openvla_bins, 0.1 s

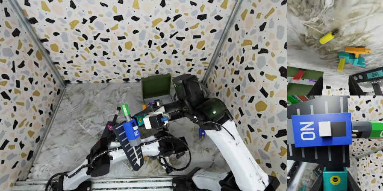R -12 83 497, -93 29 22, -29 -96 2, 34. L 66 285 784, -10 31 94, -89 39 -22, 39. Camera 884, 0 -64 -77

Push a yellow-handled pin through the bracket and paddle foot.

129 129 127 128 128 128 0 127 126 128 130 126 129 109
